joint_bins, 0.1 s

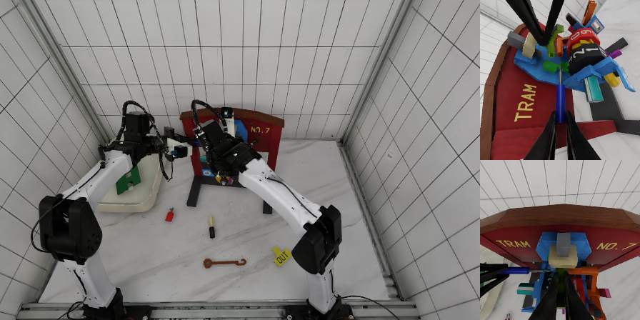R joints 44 111 116 -44 41 29, 441 -29 316, 88 -7 -47, -8 -100 -1, 7. L joints -10 107 93 -19 52 88, 471 92 270, 39 -86 -33, -55 7 -83, 13. Camera -120 -62 880, 64 0 -76, 0 -100 0

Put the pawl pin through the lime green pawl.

128 129 128 128 128 129 0 128 128 128 128 128 128 0
